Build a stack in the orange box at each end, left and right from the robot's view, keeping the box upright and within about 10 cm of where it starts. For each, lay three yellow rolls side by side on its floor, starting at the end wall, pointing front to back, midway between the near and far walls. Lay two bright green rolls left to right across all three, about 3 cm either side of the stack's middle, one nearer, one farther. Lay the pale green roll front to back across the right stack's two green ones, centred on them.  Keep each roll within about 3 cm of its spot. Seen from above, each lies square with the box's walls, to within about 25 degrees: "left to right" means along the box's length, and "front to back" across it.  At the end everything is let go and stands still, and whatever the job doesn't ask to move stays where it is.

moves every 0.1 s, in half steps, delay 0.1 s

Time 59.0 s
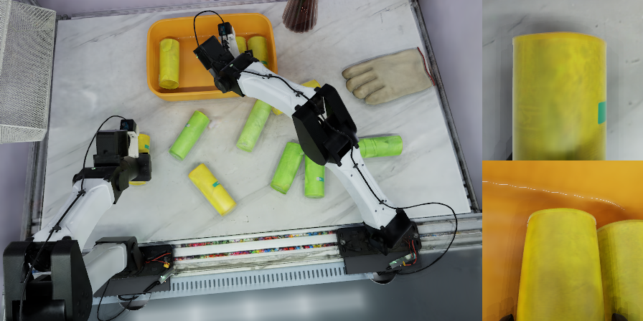C572 R495720393514571569597475506059 L429724320500590543600500500039

R503496500
R503496500
R503496500
R503496500
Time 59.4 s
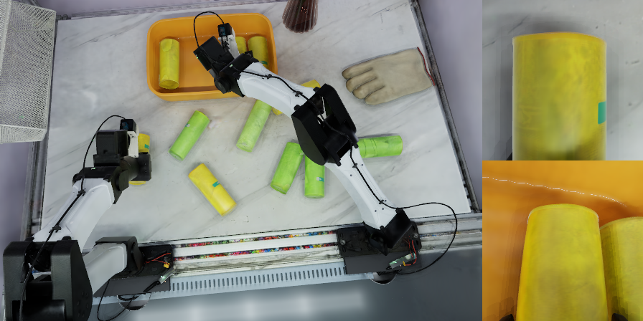C572 R495720393514571569597475506059 L429723321500590543600500500039

hold
hold
hold
R500488500502500501500 L499472502
R497476500503500502500 L499444502
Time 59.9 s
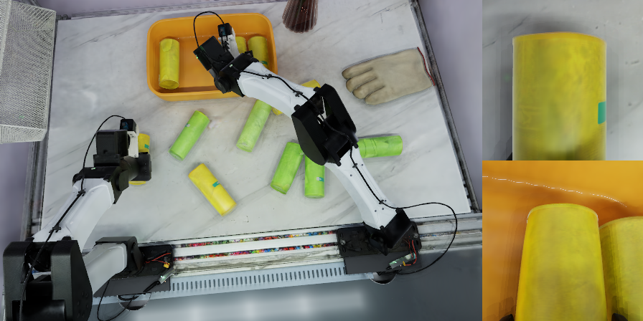C572 R495720393514571569597475506059 L429723321500590543600500500039

R492454501506498505500 L502410504500500503490
R487432501510498507500 L504398501496500505490
R490402500515498511518 L510414503488498509490
R492372501518498516518 L516434505485496511490
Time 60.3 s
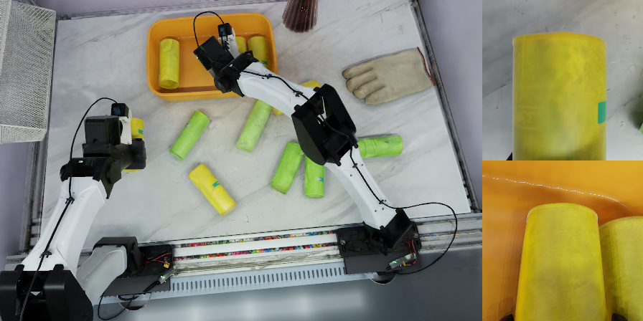C572 R495720393514571569597475506067 L429703327499586551600501500039

R504358495517510520510 L519460514482496514490
R512362487512520524500 L518476523482494514490
R525390476505530524500 L517488535484492515490
R537410470501536523500 L517490545488490516490
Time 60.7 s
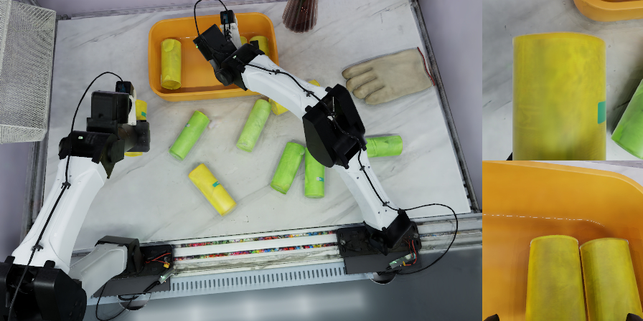C572 R496705393512570571599484499077 L434694333494588547600507499039

R550428459496538522500 L519494551491490516490
R556432454498538523500 L520496557494490515490
R556434451501538523500 L521500560494492515490
R558442451501538523500 L519504561494492515490
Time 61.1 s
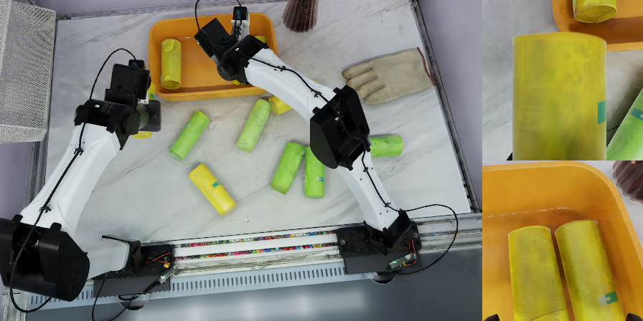C572 R503699386519574564598492480077 L440691345488588546599513501039

R558456451501538523500 L521508563493492517490
R561468451499538522500 L522510561494492518490
R559474449499538522500 L522514561494492518490
R557474450501538523500 L521516560494492518490
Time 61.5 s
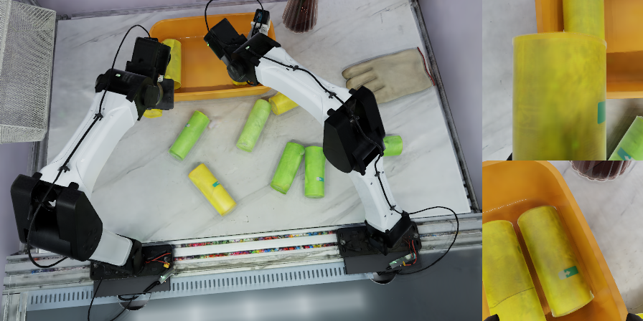C572 R511699381524577559594498465077 L445690356483587546598518502039

R554476450502536524500 L519516561493492520490
R551478451505536524500 L519516561493494520490
R550484452505536524500 L519518559493494520490
R547488453507534525500 L519520556490494520490
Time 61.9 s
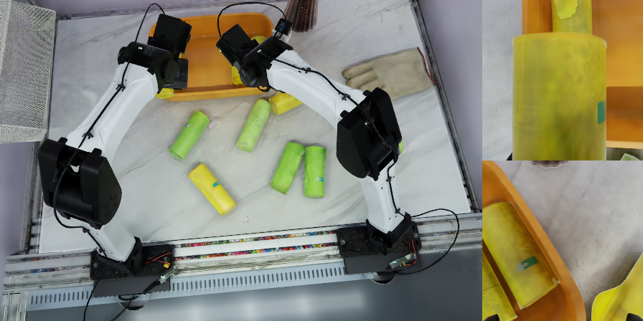C572 R519699374528579554586505449077 L451689369477585547597524504039

R532486466506524519500 L508522530491494516490
R527488470506522519500 L505526526490494517490
R521488475509522519500 L503530520488494516490
R524494471507522518500 L508526530491494516490
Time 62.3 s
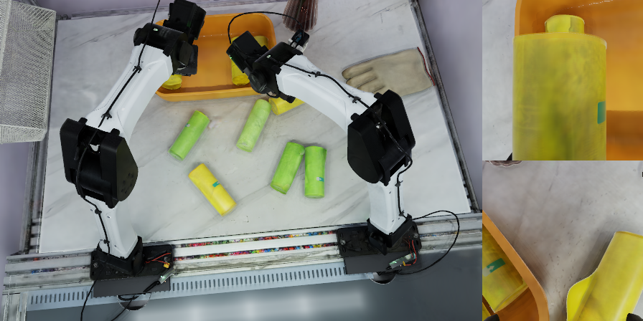C572 R525701370530581551578509438077 L454689377473584546596528506039

R518488479507516515500 L503530517489496515490
R512486484508514513500 L500534507489496515490
R511484485508512513500 L498534506489496515490
R512486484506510512500 L500534510491496513490
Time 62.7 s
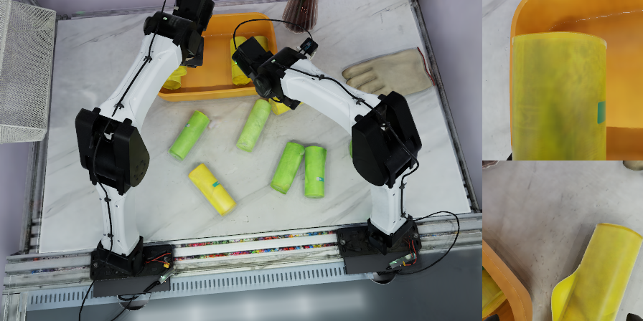C572 R527703368532581549573513432077 L456690381470584545595531507039

R512486484507510510500 L500536507491498513490
R509486487507508510500 L499536504491498513490
R509486487507508510500 L498534503491498513490
R509486487507508510500 L500532507492498511490
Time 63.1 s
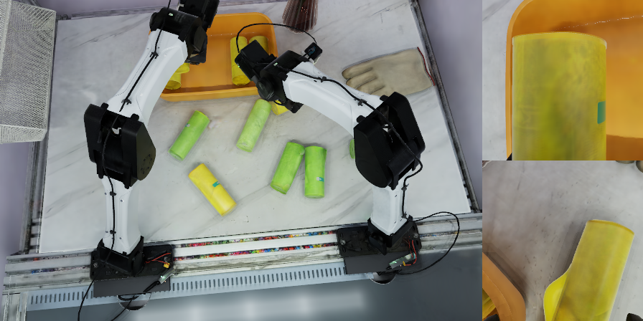C572 R529705366532581548569514429077 L457691384468584545594532507039

R508484489506508509500 L498532506492498511490
R505482489506504509500 L496532499492498511490
R502480491505502506500 L493532492492498511490
R502480491505500506500 L494530491492498511490
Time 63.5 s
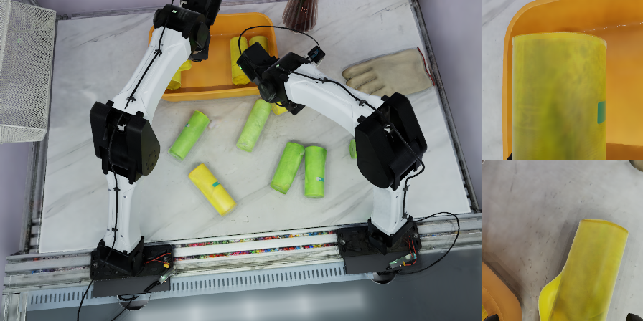C572 R530705366532582548567516428077 L458691386468583545594533507039

R500478493505500506500 L493530492491498508490
R500478493505500506500 L493530492491498508490
R499480494504500505500 L493526492492498507490
R500488497 L495518494495498506490
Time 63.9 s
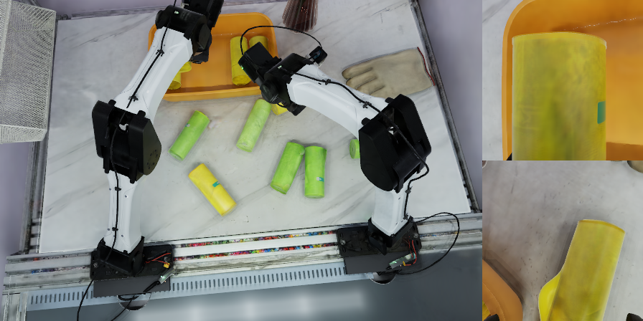C572 R530703365531581550566519428077 L457694385465583543593536506039

L498508496
R501506498
R501504498
hold
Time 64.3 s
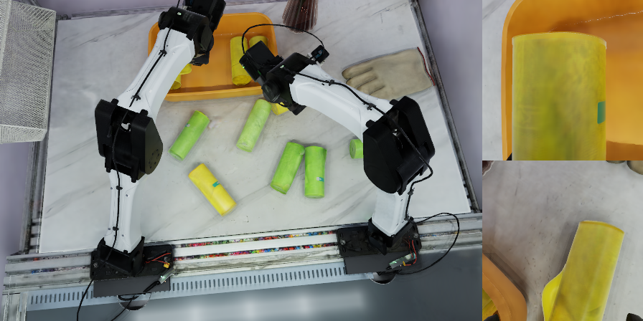C572 R530702365530581550566519428077 L457695385463583542593537507039

L498504499
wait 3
R502510501498512509493 L506524512
R503518502496524519493 L514544525
R505526504494532528495 L520562534
R505532506493536530500 L525562541
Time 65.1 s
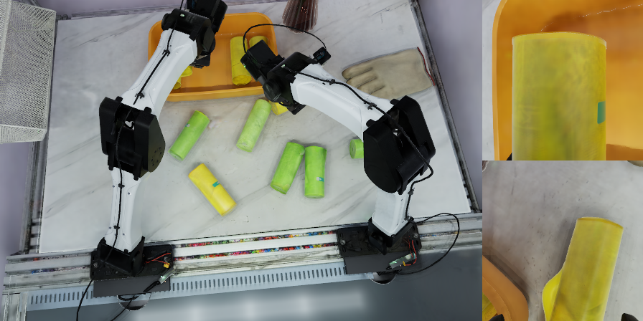C572 R531703365528584547559524423070 L458702386462584539592539505039

R501542506494538532500 L524552538508500496490
R496550505495538534500 L524544538512500494490
R494568505498534530500 L518540533512500494490
R496580502497528525500 L511542525512500494490
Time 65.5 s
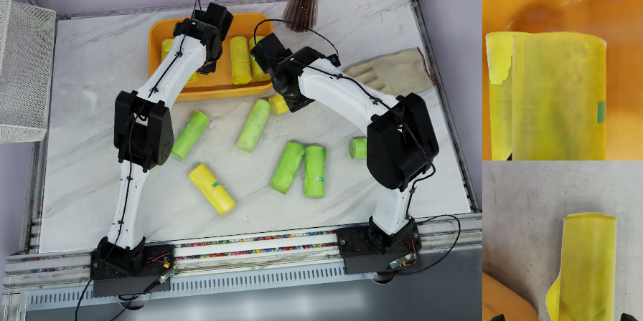C572 R532706366522588542539532414070 L460713390462584539592539505039

R494574501497518515500 L505536516508500496490
R492566504497510510500 L496528512505500496490
R492556507498506506500 L492514514508500496490
R495554504 L489508512508500496490
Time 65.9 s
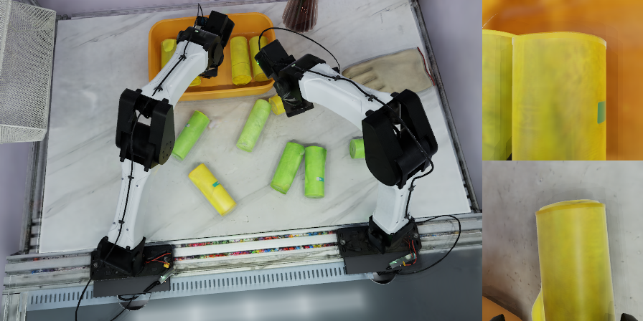C572 R532714366518590540530534411070 L460720390462584539592539506039

R498548503 L493502510505500496490
R499544502 L492488514508500496490
R500542500 L489490512505502496490
R501544498 L488492509505502496490
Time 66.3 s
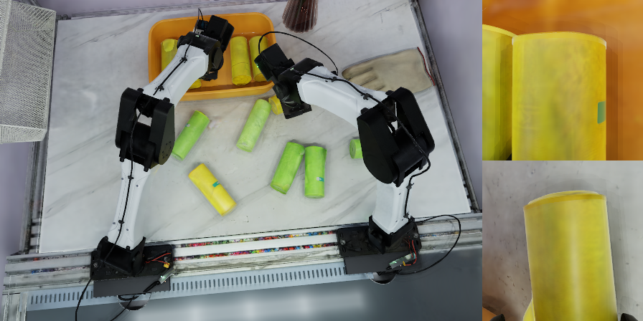C572 R532718366518590541529535411070 L460722390462583541592539507039

R501542498 L486494505
R501538498 L488494503
R501532498 L488494503
R504524498495500496500 L489492502
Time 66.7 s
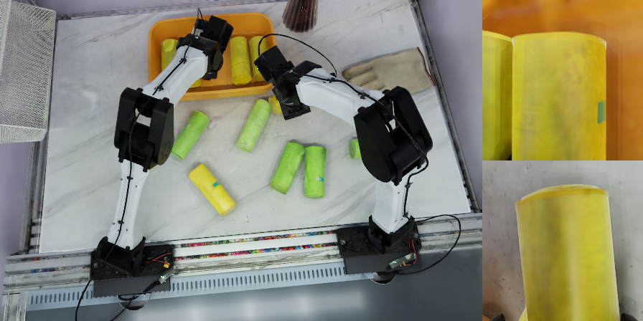C572 R531719367517590541529535411070 L460722391462582542592538507039

R504518495495500496500 L490490500
R505518496494500495460 L491490498498502496518
R505518496495500496460 L491490498498502496518
R505518496495500496460 L494490498498502496516
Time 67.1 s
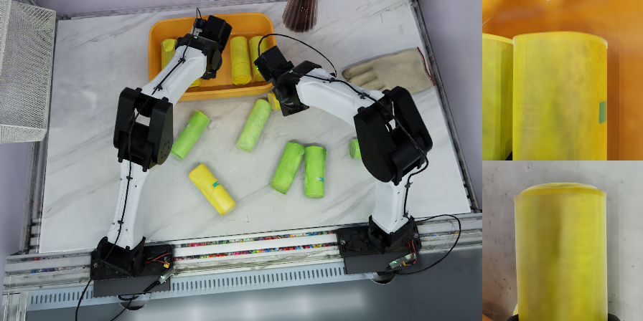C572 R531719367517590541529535411041 L458721391462582543592539508055

R505518496494500495460 L501496496
R504518495494500495460 L502496494
R504518495494500495460 L502496494
R505518496495500496490 L502496494
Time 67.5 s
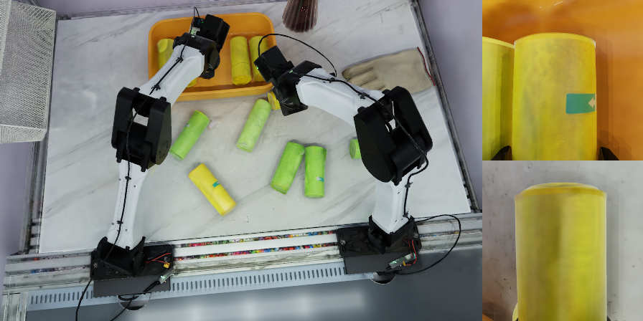C572 R531719367517590541529535411041 L458721392463582543592538508055

R504518495495500496490 L502496497
R504516495495500496490 L504496498
R504516495 L503494500
R504516495 L501496498
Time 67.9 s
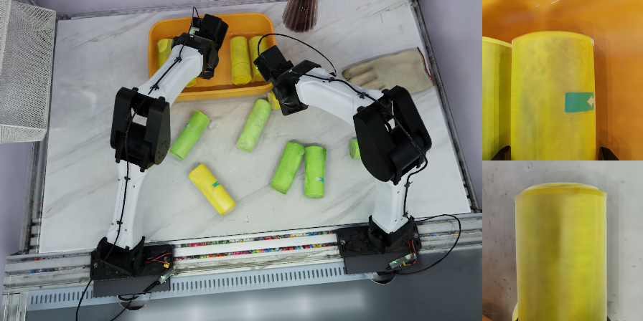C572 R531719367518590540529535411040 L458721391464583542593537507055

R505516494 L501496498
R505516494 L500496500
R505516494 L502494501
R505516494 L502496501
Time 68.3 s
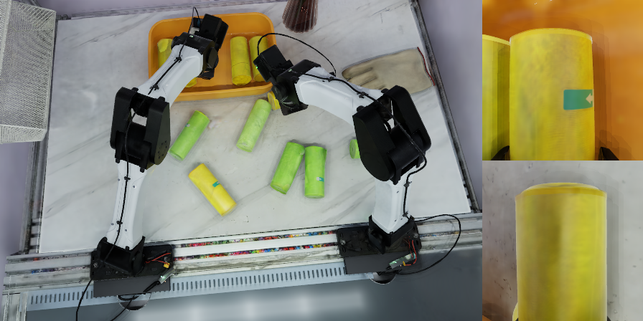C572 R531719367518590540529535411040 L458721391464584542593537506055

R505516494 L500496503
R505516494 L499496502
R505516494 L499496502
R505516494 L500496503
R507502490 L505482504504500501500
R508488486498500499490 L509468504507500500500
R511464481 L512436507514502498500
R513440475500500500490 L515404511520504497500
R516416472503500500490 L516380505525504493523
R515392473506500502490 L514372495526502492523
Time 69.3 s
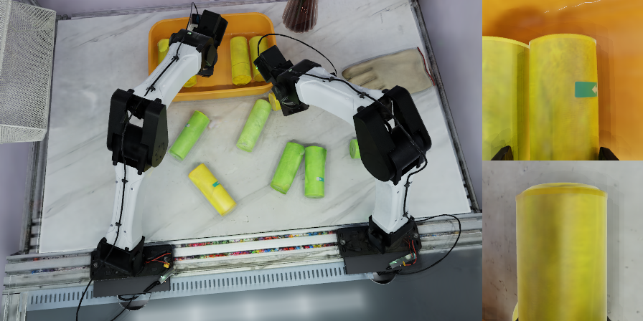C572 R533719364520591537529530409040 L459711391466582546594535507066

R505376486514492508490 L513398475517496490512
R497368498520484510490 L516426462510490490500
R485372504523474512490 L517458446502486491500
R479382505522468511490 L517478433497484490500
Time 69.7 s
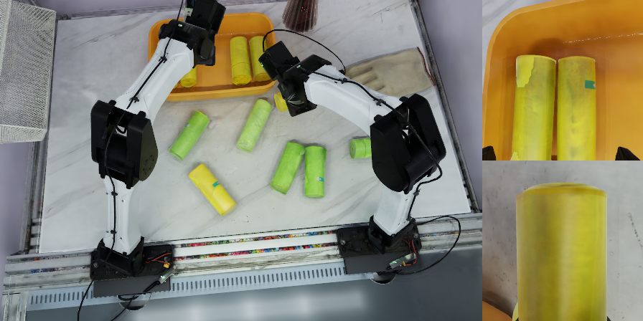C572 R535708362518590539533532411040 L461695386470580552595529511077

R471390509520462510490 L517488426497482490500
R463398510520460510490 L516486425498480489500
R455400514520458510490 L516486427502480487500
R446396520522458514490 L518488429502478487500
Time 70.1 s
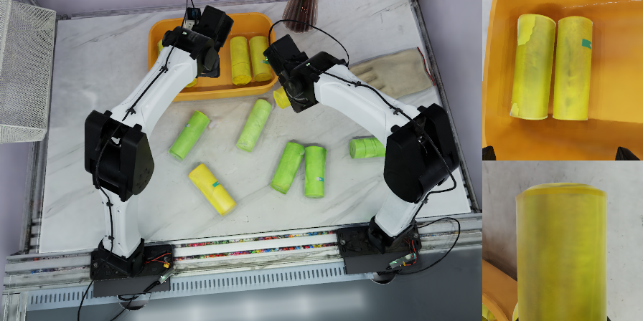C572 R533702362511590542546533418040 L464693373469583547595526516077

R437396525524458515490 L518494429502478487500
R432398525525458516490 L519498430502478487500
R427402528525458516490 L518502429502480487500
R424408529524458518490 L519502427502480487500
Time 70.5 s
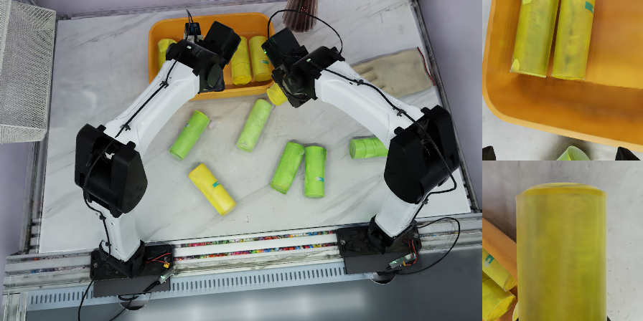C572 R527697364502590544559535427040 L466692360470585543595522523077

R422414532524458518490 L519502427502480487500
R421426534524458518490 L520502428502478487500
R421440534523460517490 L520504428502478487500
R418444534520460517490 L519506427502478487500
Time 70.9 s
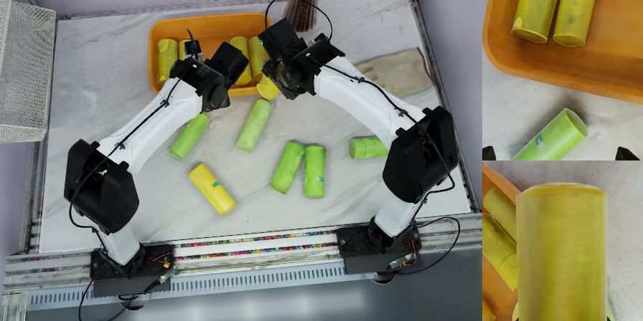C572 R519693367491588547569539439040 L470691349471586542594517530077

R417442536521460518490 L518506424501478488500
R414436536523460519490 L518506424501478488500
R414434536523460519490 L517506426501478488500
R412432535522458521490 L516508425498478489500
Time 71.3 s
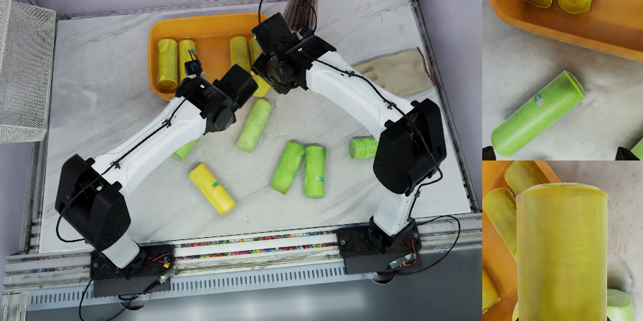C572 R511694370481588544576541451040 L473691336473587541592512537077

R412434535522458521490 L514508423500478490500
R415434532522460521490 L515508422499478492500
R416434533522460521490 L514510421499478492500
R416432533522460521490 L512510419499478492500
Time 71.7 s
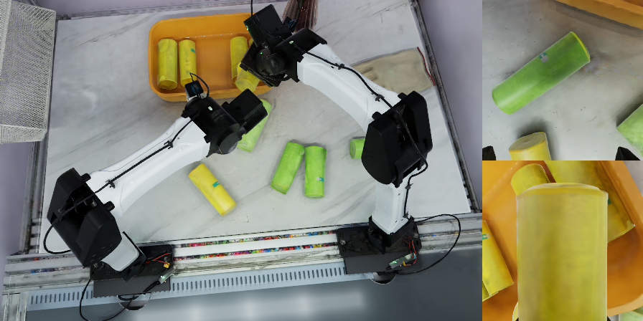C572 R503694374471586541582545464040 L476691324474589539590507543077

R416432533521460523490 L509516420499478492500
R419432530521460523490 L508520422499478494500
R421436526519460521490 L508526424499476494500
R425440524517460520490 L509532427499476494500
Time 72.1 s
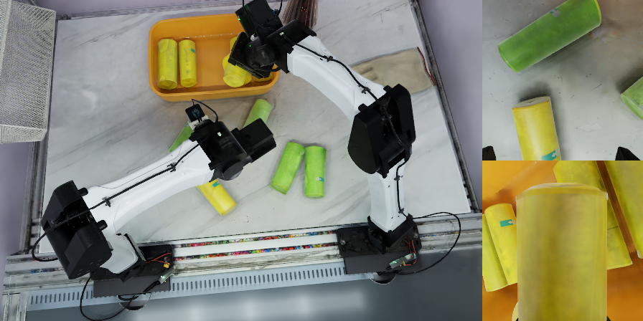C572 R494694378460584537584550478040 L479693312475589537587503549077

R429442522516462519490 L505536432501478496500
R437444518516466519490 L504534441501478496500
R447442515514470518490 L504530454501480496500
R460440510515478516490 L503520472501484498500
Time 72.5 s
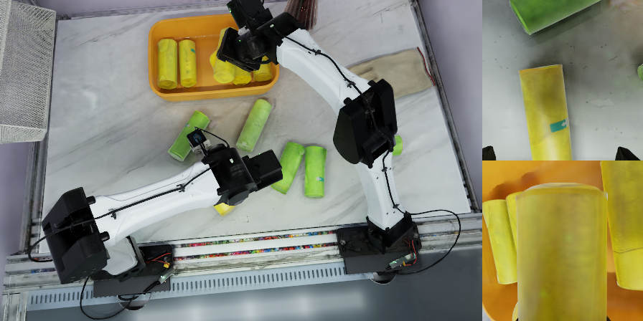C572 R486695381452582531584553490040 L481698302475590536583501555077

R463438510515480516490 L501520478501486498500
R466440510515482516490 L501520481500490500500
R463440513515482516490 L501524478500492500500
R466442512515484516490 L503522480500492500500
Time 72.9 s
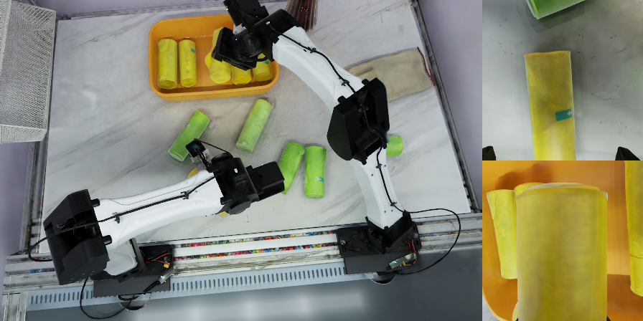C572 R483696382449582527584554495040 L481700299474590535581500559077

R467442511514484515490 L503522482500492500500
R469440512515486516490 L505520484500492500500
R468438514517486515490 L502522484500492500500
R471440509517488515490 L502520487499494502500
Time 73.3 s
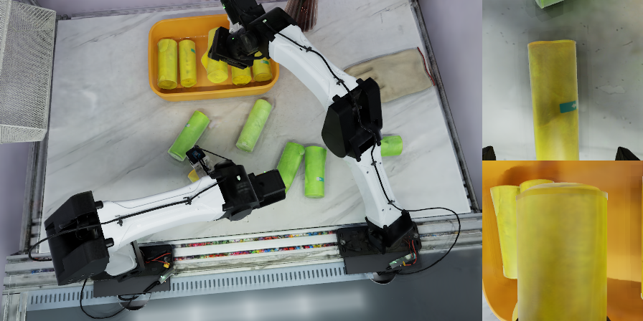C572 R481697382448582525584554498040 L482701297475590535580498561077

R474438508517490515490 L500518490
R478438509515490516490 L500514493
R478438509515492516490 L499514494
R478438509515492513490 L498514496
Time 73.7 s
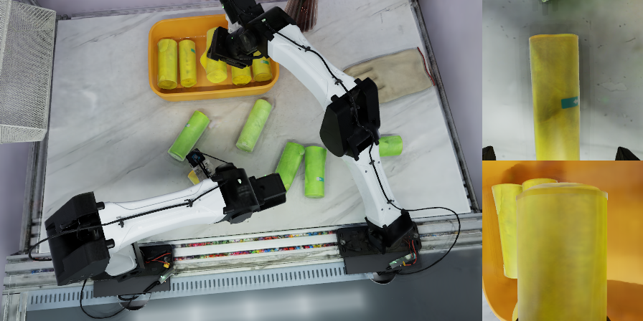C572 R480697382447581524583555500040 L482702296475590535579498562077

R478440509515494513490 L498514496
R485446511513496512490 L498514496
R494466505508498509490 L498512496
R499476502505500504490 L500510497
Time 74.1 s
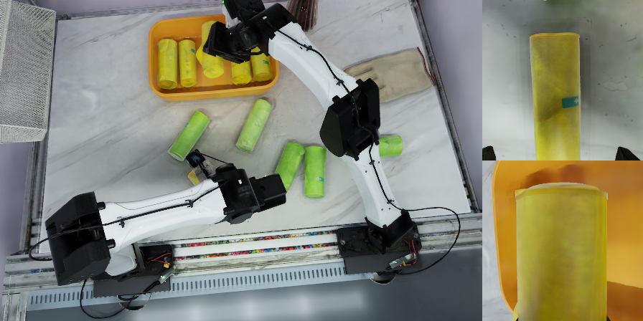C572 R478692384442577526581559504040 L482702296475590535578498562077

R500478500 L498508499
R501480498
R503480500
R503480500
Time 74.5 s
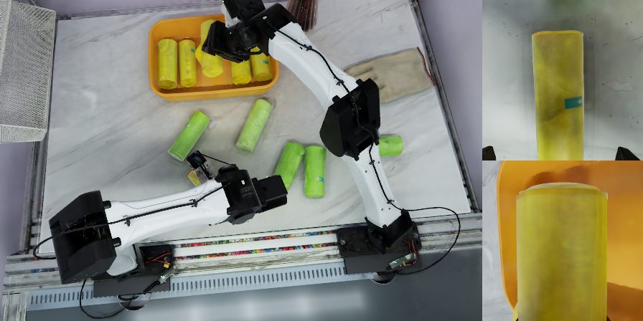C572 R478692384442577527580559505040 L482703295473590534578500562077

R503482500
R503490500
R503496500
R503504500
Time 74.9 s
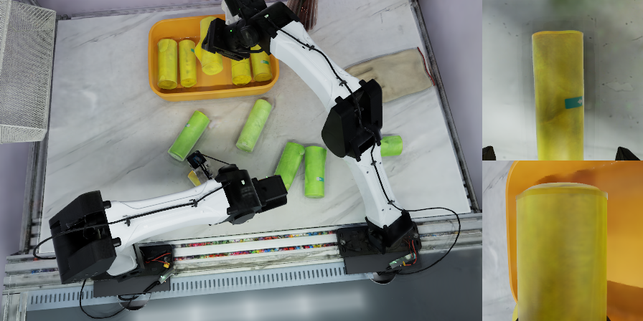C572 R478689384441576528580560506040 L482703295473590534578500562077

R502506501
R502506501
R502506501
R502508501
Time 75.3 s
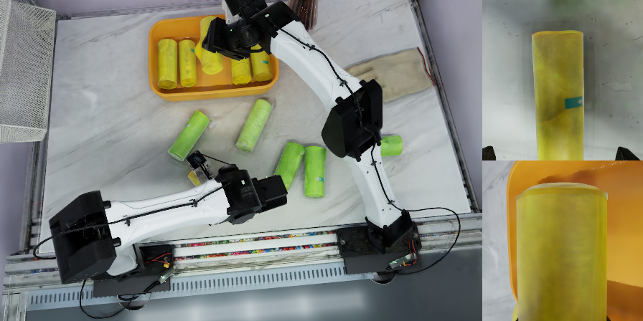C572 R478688384441576528580560505040 L482703295473590534578500562077

R502508501
R500508500
R500508500
R500508500
R491528513 L492514511
R479550525 L483528523500498500500
R471572533 L480542527500496500500
R470604535 L484546533
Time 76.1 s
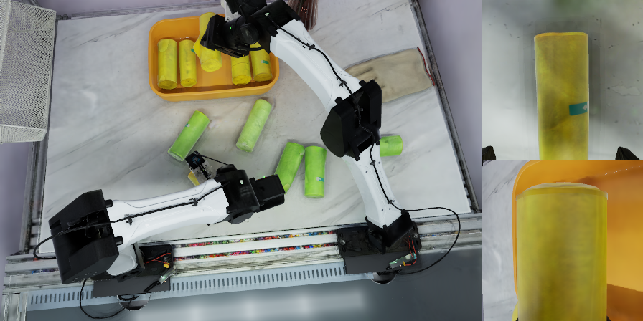C572 R476687387440574530579561507040 L479707297471590533577501564077

R474628528494500495490 L494550528
R477626525495500496490 L501554523
R480614520 L507552518504502495500
R485606514 L509546514505502496500
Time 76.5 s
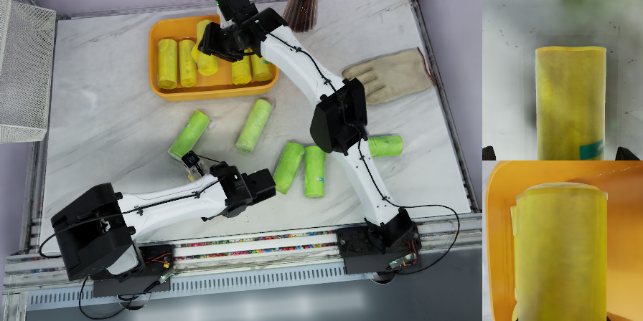C572 R474701390441576529580560506040 L476716299470590532576502565077

R488594509 L511530513506502495500
R484588505 L511526513505502496500
R479580505 L509522512505502496500
R482574501 L507518510
